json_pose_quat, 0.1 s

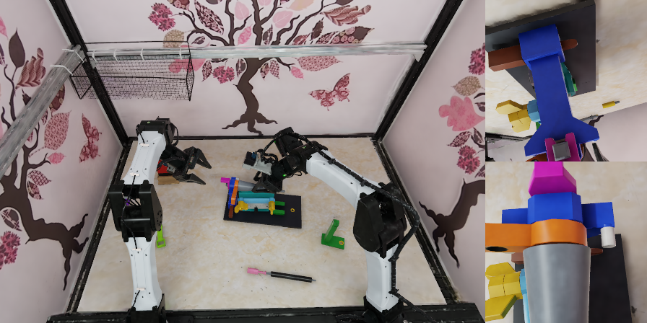R 390 6 152, 7 66 -75, 98 -17 -6, 44. L 421 180 174, -4 -70 -72, 93 -28 22, 54. Camera -126 64 894, 64 -1 -77, -3 -100 0
{"right": {"position": [0.390, 0.006, 0.152], "rotation": [0.247, -0.722, -0.595, -0.252], "gripper": 0.044}, "left": {"position": [0.421, 0.180, 0.174], "rotation": [0.298, 0.768, 0.519, -0.229], "gripper": 0.054}}

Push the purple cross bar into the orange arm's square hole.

{"right": {"position": [0.384, 0.008, 0.174], "rotation": [0.259, -0.709, -0.598, -0.268]}, "left": {"position": [0.432, 0.222, 0.159], "rotation": [0.280, 0.835, 0.451, -0.143], "gripper": 0.055}}
